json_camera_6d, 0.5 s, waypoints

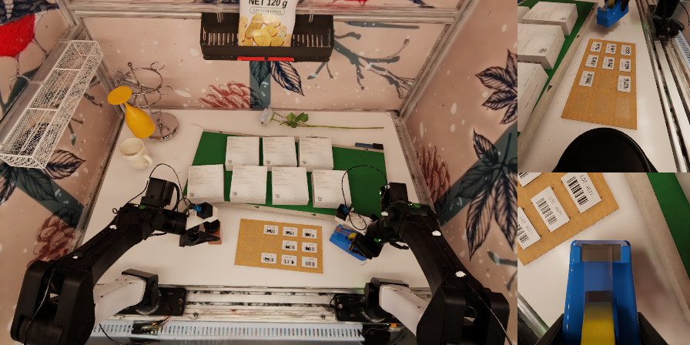R 284 201 840, -26 43 86, 58 -65 50, 57. L -121 161 809, 84 27 47, 5 83 -56, 43. Camera 886, 1 -54 -84
{"right": {"position": [0.284, 0.201, 0.840], "rotation": [-0.773, -0.629, 0.082, 0.578, -0.647, 0.497], "gripper": 0.057}, "left": {"position": [-0.121, 0.161, 0.809], "rotation": [0.539, -0.492, -0.684, 0.049, 0.828, -0.558], "gripper": 0.043}}

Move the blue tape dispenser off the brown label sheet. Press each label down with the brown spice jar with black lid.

{"right": {"position": [0.299, 0.183, 0.840], "rotation": [-0.922, -0.283, -0.266, 0.095, -0.828, 0.553], "gripper": 0.017}, "left": {"position": [-0.121, 0.161, 0.809], "rotation": [0.539, -0.495, -0.682, 0.050, 0.827, -0.561], "gripper": 0.000}}
